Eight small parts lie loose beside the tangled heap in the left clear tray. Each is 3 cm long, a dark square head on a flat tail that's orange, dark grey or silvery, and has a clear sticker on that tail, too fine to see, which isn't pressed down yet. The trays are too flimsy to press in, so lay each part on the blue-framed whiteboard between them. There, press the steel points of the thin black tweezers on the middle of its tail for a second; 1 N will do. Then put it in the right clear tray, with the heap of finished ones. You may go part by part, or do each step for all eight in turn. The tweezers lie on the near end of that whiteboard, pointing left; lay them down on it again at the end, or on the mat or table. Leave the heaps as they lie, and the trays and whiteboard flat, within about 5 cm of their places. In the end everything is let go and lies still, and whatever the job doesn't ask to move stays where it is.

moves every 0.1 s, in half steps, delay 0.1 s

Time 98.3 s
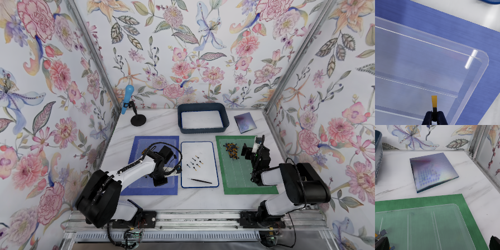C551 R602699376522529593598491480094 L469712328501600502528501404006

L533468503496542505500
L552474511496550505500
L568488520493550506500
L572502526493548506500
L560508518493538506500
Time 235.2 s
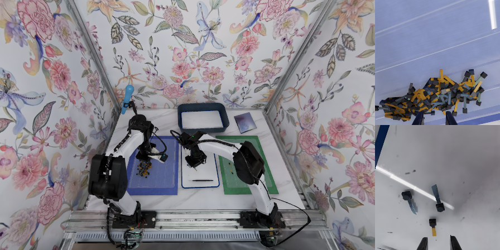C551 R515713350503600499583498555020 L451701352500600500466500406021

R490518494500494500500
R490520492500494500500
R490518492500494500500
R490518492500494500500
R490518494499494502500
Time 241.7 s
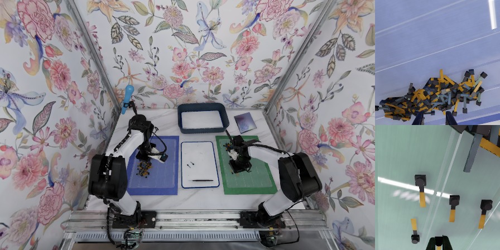C551 R574717343501600498596499528006 L451701352500600500466500406021

R506498502
hold
hold
hold
hold
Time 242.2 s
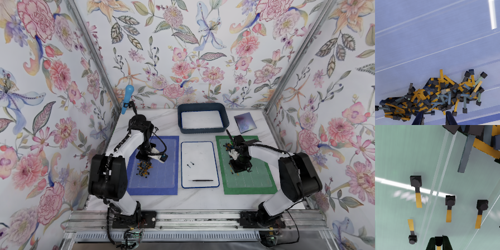C551 R575717343501600498596499527006 L451701352500600500466500406021

hold
R500486500500500500515
R500476500500500500515
R500462500502500501510
R500448504
R487442510504492502500
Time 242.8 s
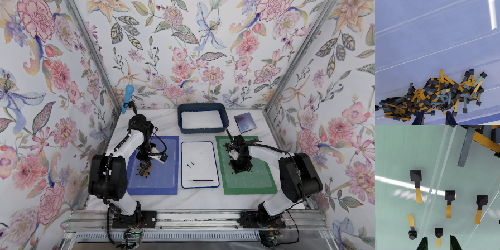C551 R575715342501600497596499527020 L451701352500600500466500406021

R476444512504484502500
R450452510502478501500
R429458509500474500500
R413470511500476500500
R408486512496480498500
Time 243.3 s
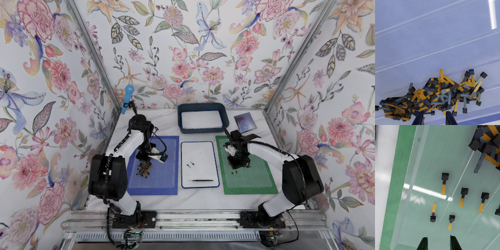C551 R566706345500600500592499540020 L451701352500600500466500406021

R414496509496484498500
R413498511496488498500
R410494512498488499500
R407494515500488500500
R435496510500494500500
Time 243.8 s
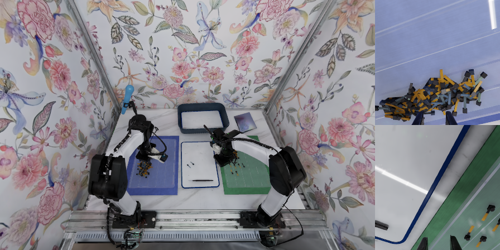C551 R548706348501600500586499551020 L451701352500600500466500406021

R436496508498494499500
R429498509498492499500
R411496515498490499500
R430498506498492499500
R434498503498492499500
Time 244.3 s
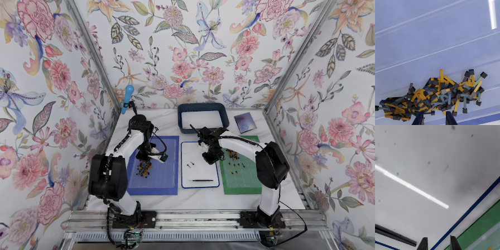C551 R533706352501600501581499558020 L451701352500600500466500406021

R431500504496490498500
R416500510498488499500
R408510507498484499500
R419516501497482497500
R442516498495486496500
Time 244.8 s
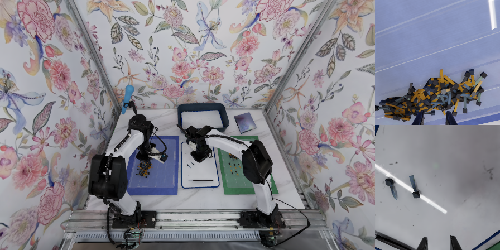C551 R519707354500600501576499565020 L451701352500600500466500406021

R460522496495484496500
R471524497497480497500
R478528495496482498500
R481532494498486499500
R484526496498492499500
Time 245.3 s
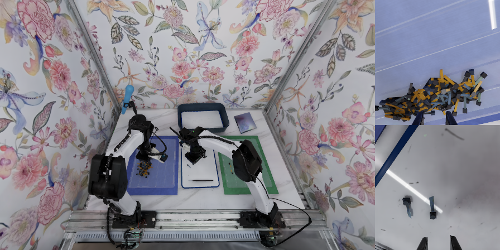C551 R514711355502600499571499571020 L451701352500600500466500406021

R487526495
R490530492
R490534492
R490530492
R490530492
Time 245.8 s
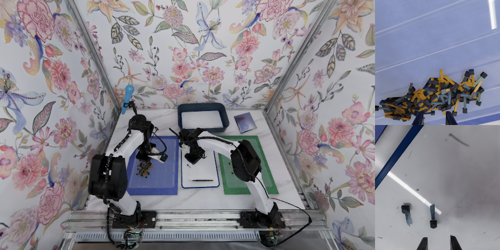C551 R514713355502600500570499571020 L451701352500600500466500406021

R491530490
R493528491
R491526490
R491520490
R493518491
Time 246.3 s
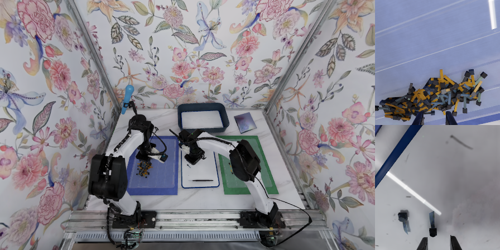C551 R514715355501600500570499571020 L451701352500600500466500406021

R494518489
R494518489
R496516490
R497510492
R499502497
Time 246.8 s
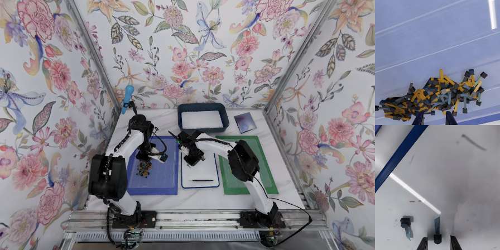C551 R513718354503600499569499572020 L451701352500600500466500406021

hold
hold
R500498500500500500486
R499498502502500501486
R499498502502500501493
